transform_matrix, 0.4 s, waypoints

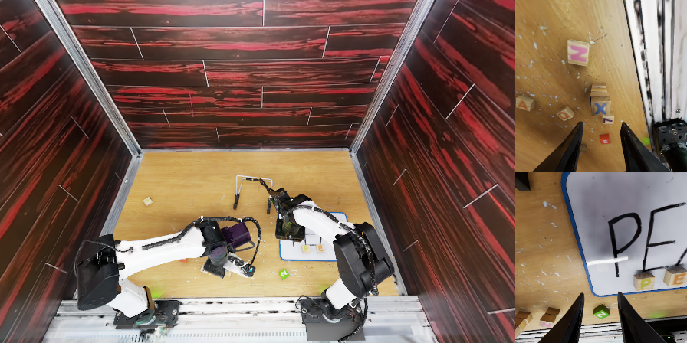R 234 -177 64, 0 0 -100, -16 -99 0, 44. L 128 58 94, 0 1 -100, -92 38 0, 47. Camera -102 -57 908, 61 -1 -79, -1 -100 0
right matrix: 0.987 -0.159 0.004 0.234 -0.159 -0.987 -0.004 -0.177 0.005 0.003 -1.000 0.064; gripper: 0.044
left matrix: -0.384 -0.923 0.002 0.128 -0.923 0.384 0.009 0.058 -0.009 0.001 -1.000 0.094; gripper: 0.047

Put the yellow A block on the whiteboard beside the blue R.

right matrix: 0.904 -0.427 -0.010 0.253 -0.427 -0.904 -0.012 -0.111 -0.003 0.015 -1.000 0.062
left matrix: -0.384 -0.923 -0.005 0.115 -0.923 0.384 0.017 0.084 -0.014 0.011 -1.000 0.111; gripper: 0.048
